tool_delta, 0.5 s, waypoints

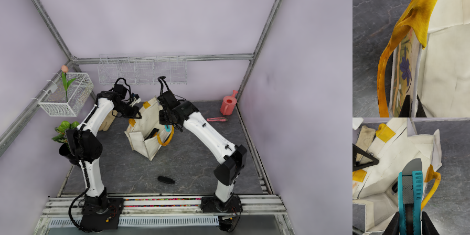R -65 594 471, -32 79 51, 95 26 20, 28. L -235 688 561, 50 85 17, 84 -41 -36, 5. Camera 878, -1 78 63, 100 2 0

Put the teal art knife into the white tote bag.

R524466553485500535472 L500500499501500500495
